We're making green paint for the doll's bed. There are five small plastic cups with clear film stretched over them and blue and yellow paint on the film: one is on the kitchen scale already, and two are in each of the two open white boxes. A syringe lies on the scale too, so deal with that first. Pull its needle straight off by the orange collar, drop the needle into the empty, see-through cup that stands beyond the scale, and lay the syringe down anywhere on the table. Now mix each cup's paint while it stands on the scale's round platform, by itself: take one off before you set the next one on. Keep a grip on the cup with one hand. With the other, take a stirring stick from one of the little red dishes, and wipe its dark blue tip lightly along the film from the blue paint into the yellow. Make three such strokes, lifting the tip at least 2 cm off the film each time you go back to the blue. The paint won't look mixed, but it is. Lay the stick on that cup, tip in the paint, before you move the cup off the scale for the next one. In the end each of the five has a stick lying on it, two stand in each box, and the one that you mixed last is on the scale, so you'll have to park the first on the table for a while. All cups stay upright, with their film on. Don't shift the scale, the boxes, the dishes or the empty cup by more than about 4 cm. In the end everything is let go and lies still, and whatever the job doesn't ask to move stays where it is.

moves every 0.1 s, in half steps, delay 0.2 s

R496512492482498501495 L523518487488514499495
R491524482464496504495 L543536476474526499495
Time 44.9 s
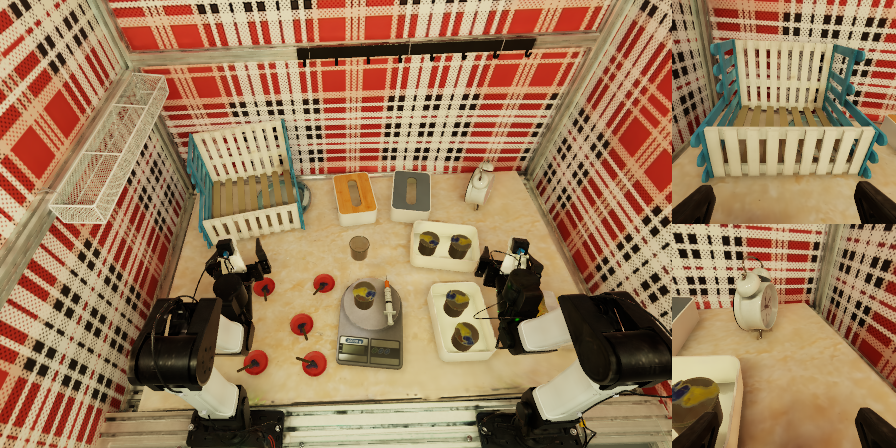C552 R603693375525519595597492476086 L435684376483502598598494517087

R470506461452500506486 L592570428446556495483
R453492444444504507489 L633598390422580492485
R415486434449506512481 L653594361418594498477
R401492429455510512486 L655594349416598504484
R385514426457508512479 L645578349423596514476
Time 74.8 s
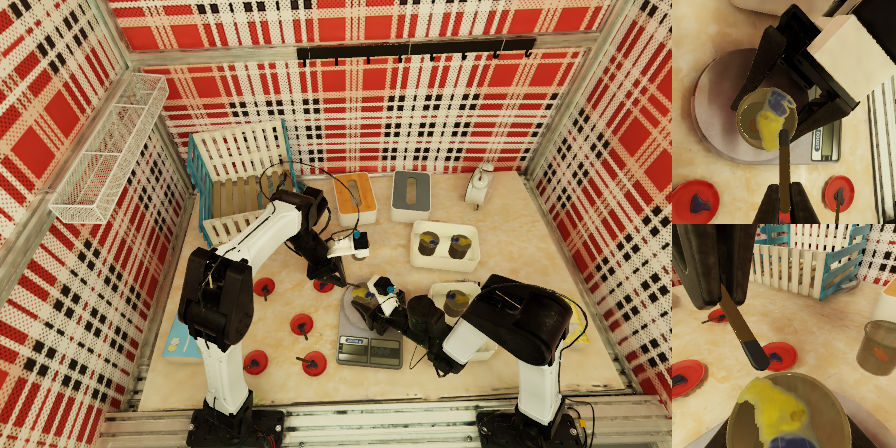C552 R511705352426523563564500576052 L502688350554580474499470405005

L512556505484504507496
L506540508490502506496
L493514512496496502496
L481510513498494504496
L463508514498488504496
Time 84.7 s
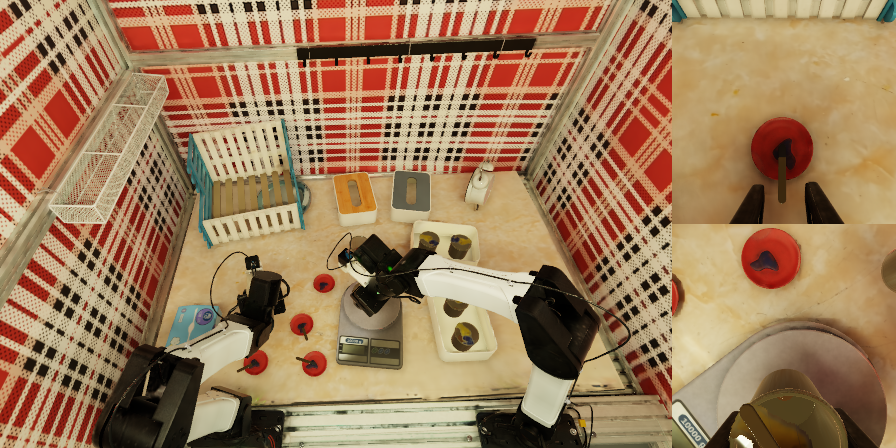C552 R513704351470592525565500576052 L448710357481565574597500525025

R540454458498520498495
R574456423500538500505
R595462394502552502500
R618480372500564500500
R626494370500570498500
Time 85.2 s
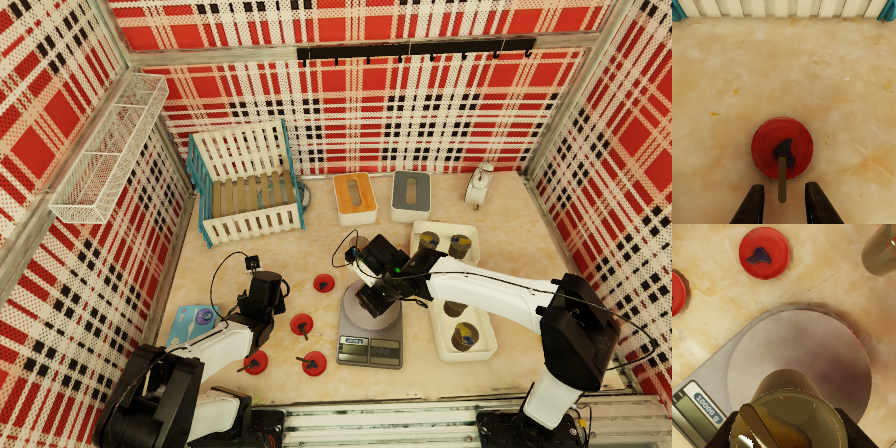C552 R518698345472592528572500570052 L448710357481565573597500525025

R634504372500574496500
R640512371500574494500
R624522388500562496500
R607530403502550498500
R561552443502530502500
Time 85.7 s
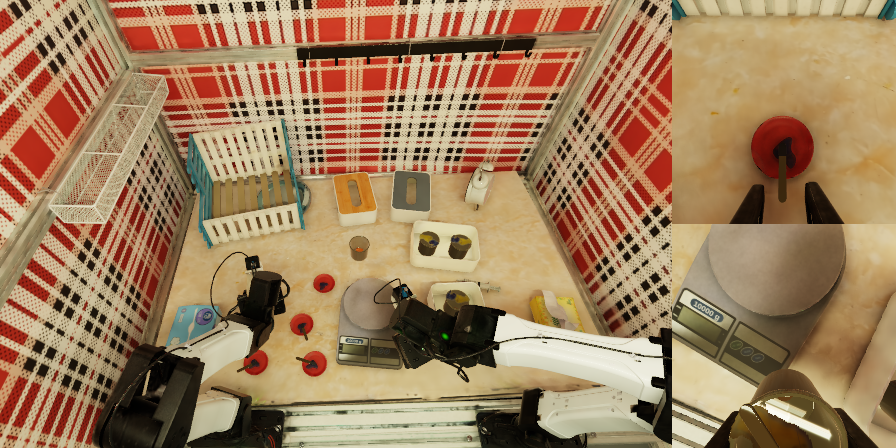C552 R538696317482591536590501543052 L448710357481566573597500524025

R519566471504512508500
R504572494506506506500
R496566502506502506500
R506550502504500498500
R520540501504502492500
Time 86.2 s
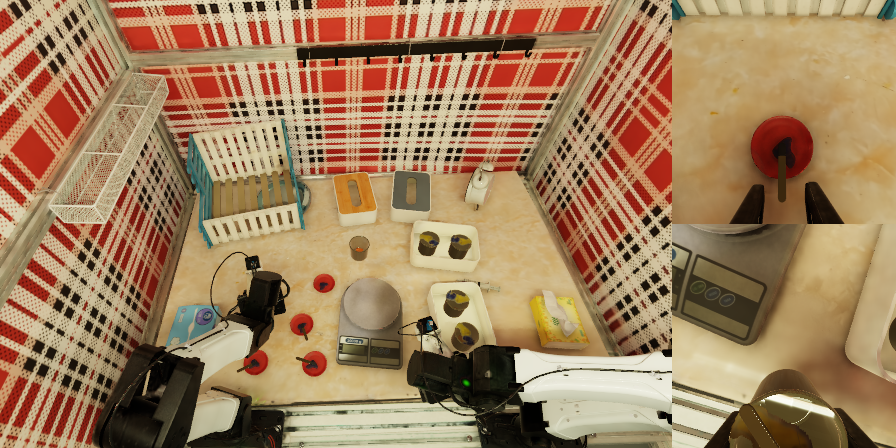C552 R546706306484592537594503534052 L448710357481566573597500524025

R520524501504502492500
R522516501504502494500
R518510501504502494500
R518508501504502494500
R518508501504502494500
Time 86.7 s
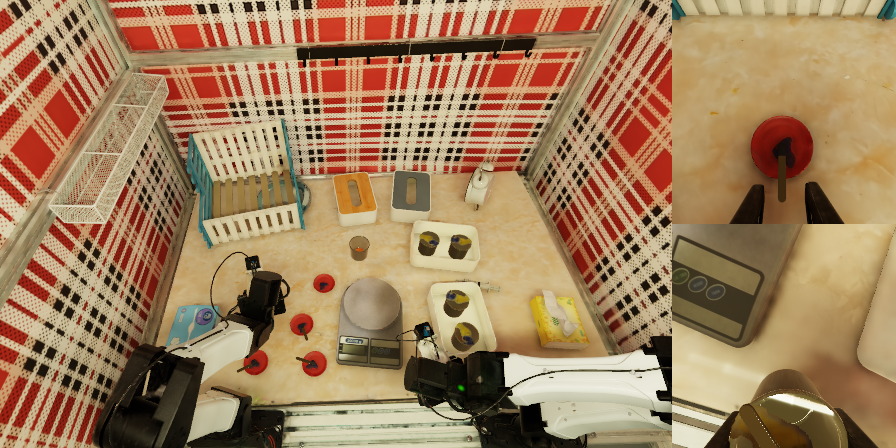C552 R546712305485592537594502534052 L448710357481566573597500524025

R520508501504502494500
R518508501
R512504503
R504498502
hold
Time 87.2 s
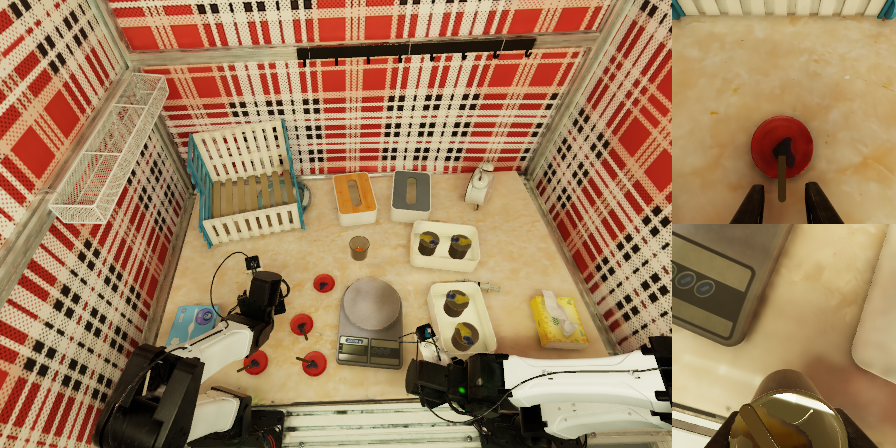C552 R547713305487591538594500534052 L448710357481566573597500524025

hold
hold
hold
hold
hold
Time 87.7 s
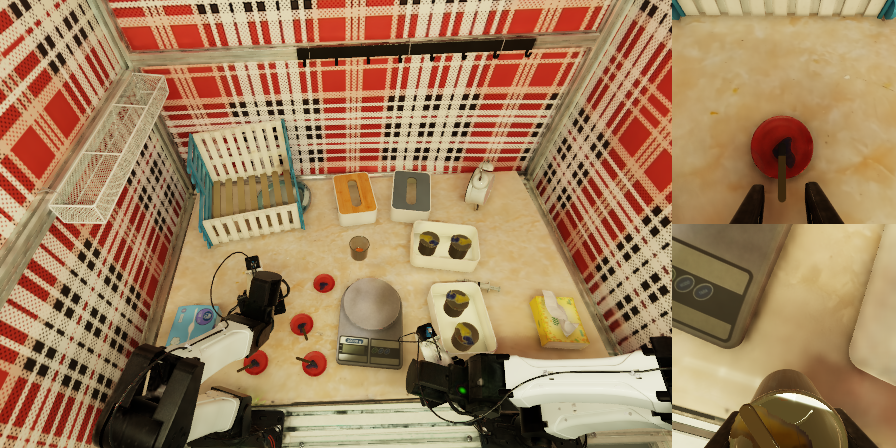C552 R548712306487591539594500533052 L448710357481566573597500524025

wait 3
R496506500500500502500
R492510502500500504500
R494514500
R494516500
R496514500498500502514
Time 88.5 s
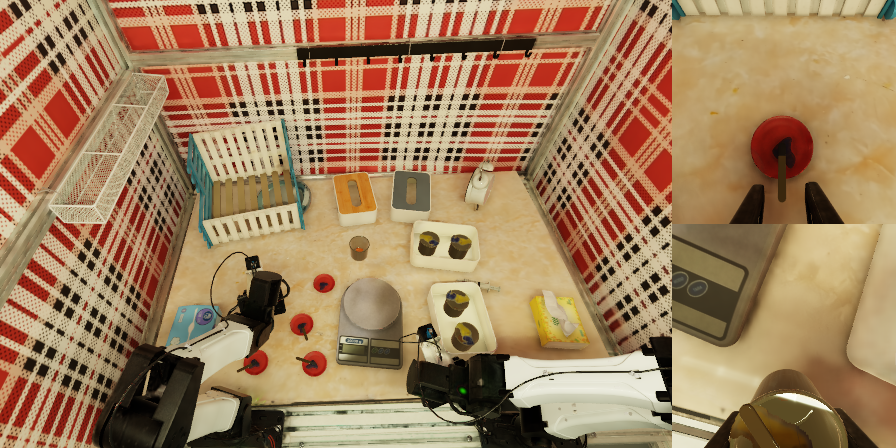C552 R548713306487591539594499533052 L448710357481566573597500524025

R496510500
R496508500498500500505
R498508500
R500506500498500498508
R500506500498500498510
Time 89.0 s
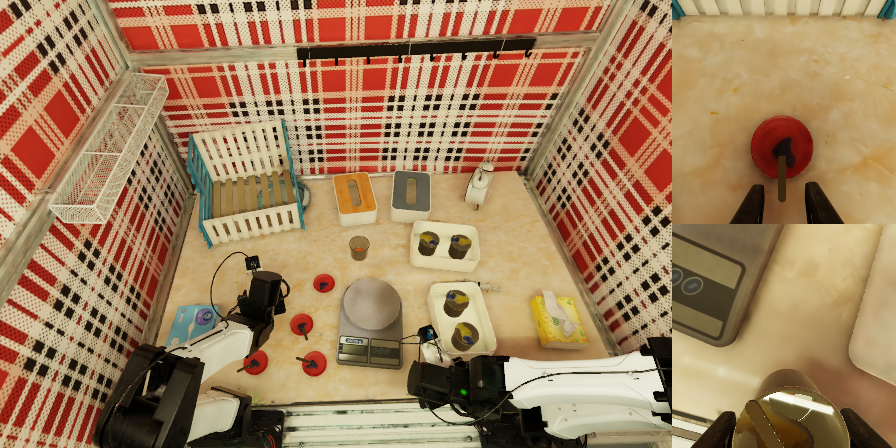C552 R549714306487591539594499533063 L448710357481566573597500524025

R500502500498500498506
R500496500
R510478496496500494500
R520458495497500488500
R528428499493502488500
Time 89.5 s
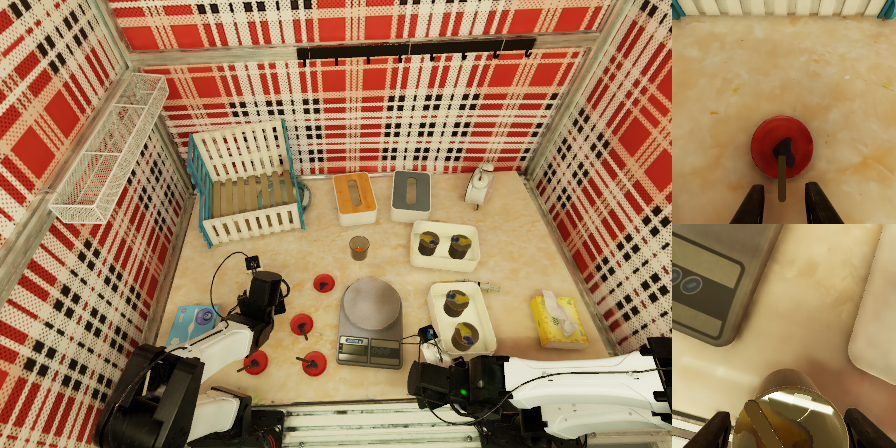C552 R549714305488591539594499533071 L448710357481566573597500524025

R536410506489504487500
R556428533478506491500 L502504508506500500500
R573452560468508492500 L503510516512502499500
R590484584466512496500 L503522518514500497500
R584496594470510503500 L503524522518500497500
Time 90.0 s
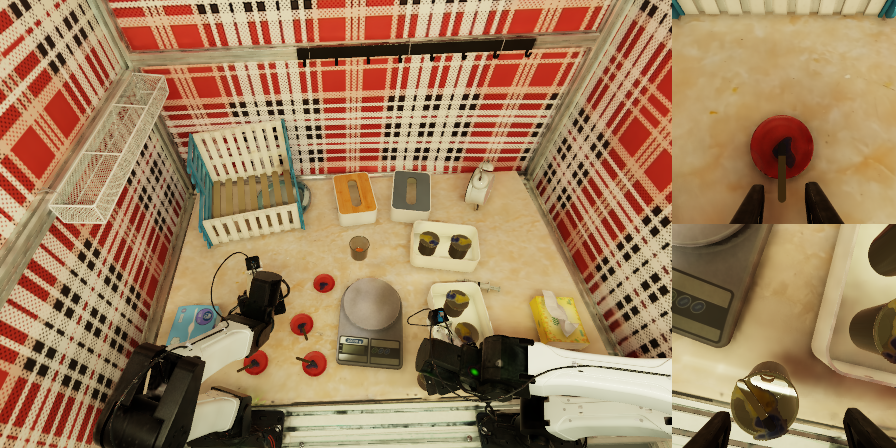C552 R555700310492593536597498526071 L448712357481566573597500524025

R562508577480514505500 L503526514510502498500
R543514558488516505500 L500528504502500500500
R510508535496506506500 L500510506
R495500524500500508500 L500500508
R485496515502496508500 L500494506
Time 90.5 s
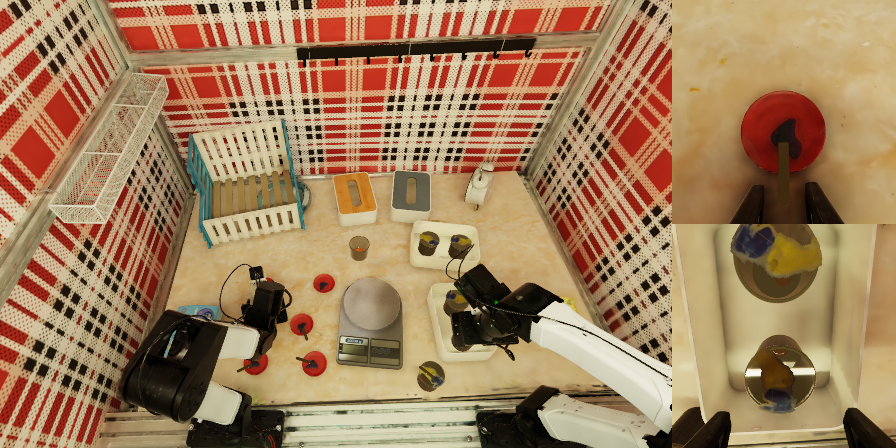C552 R574702325502598522600497503071 L448721356482567572597501524025

R485496513502498508500 L500494506
R487496513502498506500 L500496504
R487496513502498506500 L500496504
R489496512 L500496504
R492494510 L500496504
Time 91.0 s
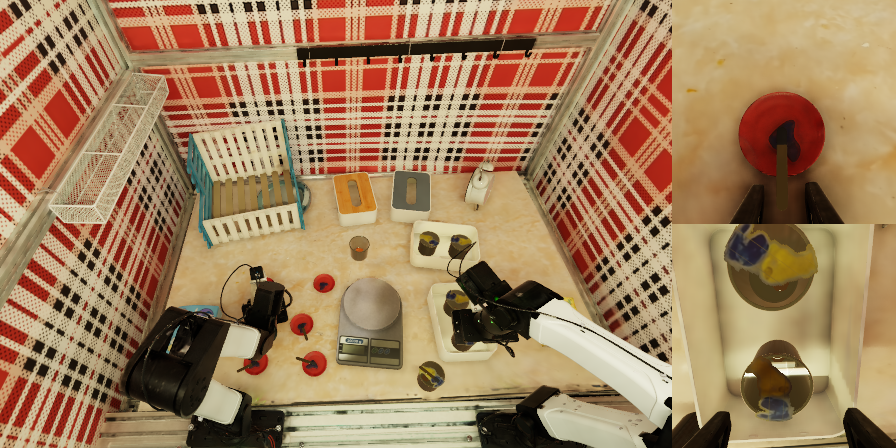C552 R574702326501598521600498503071 L448721357482566572597501524025

R494496506 L498498502
R498498502
hold
hold
hold
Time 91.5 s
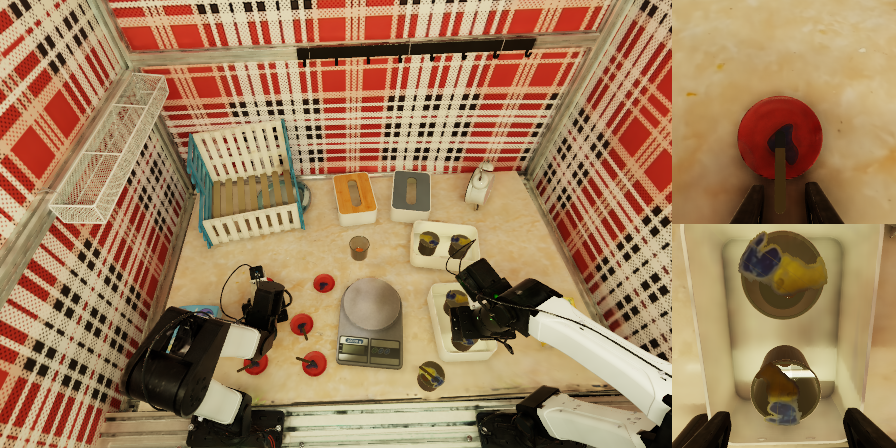C552 R572701328499598522600500504071 L448721357482565573597500524025

R498510504502500502500
R494520510504500502500
R494536510506500502500
R496554506
R498560500
R498556500
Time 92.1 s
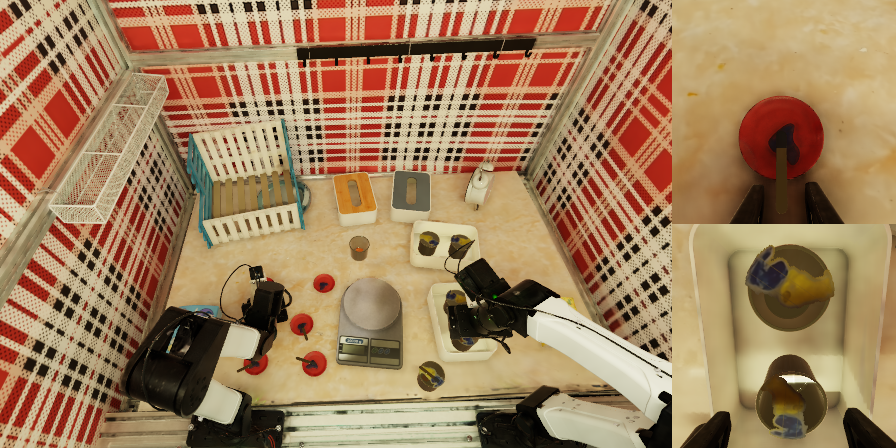C552 R571704330497597524600502504071 L448721357482565573597500524025

R500546496
R504538492498500500500
R507526488496500498486
R507518486494500496486
R509514484494500496482
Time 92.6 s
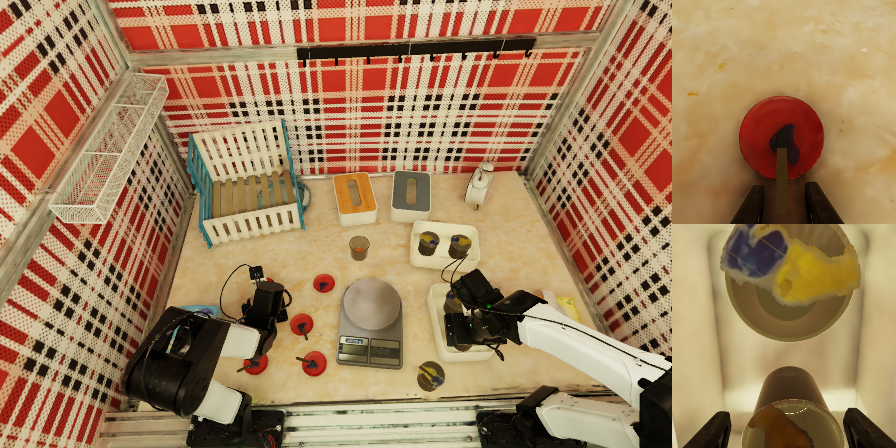C552 R572712329498597524600501504068 L448721357482566573597500524025

R509514484496500498489
R513500477492500494494
R518484469488500491494
R522442459485500489494
R526400455483500489504
